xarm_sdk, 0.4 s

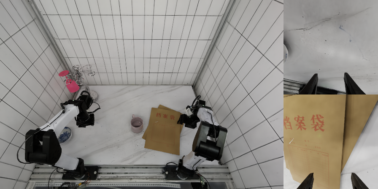R 288 -350 81, 18 31 -93, -18 -92 -34, 60. L 262 295 116, 2 7 -100, 24 -97 -6, 46. Camera -126 -59 899, 64 0 -77, 0 -100 0
right.set_servo_cartesian([288.0, -350.5, 81.1, -159.7, -6.1, -13.4])
right.set_gripper_position(551)
left.set_servo_cartesian([261.5, 295.1, 116.3, -176.3, -2.4, 13.5])
left.set_gripper_position(422)

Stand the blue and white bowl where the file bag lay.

right.set_servo_cartesian([287.9, -350.4, 81.0, -159.8, -6.0, -13.4])
right.set_gripper_position(552)
left.set_servo_cartesian([255.1, 352.7, 109.4, -174.4, -3.3, 15.5])
left.set_gripper_position(421)
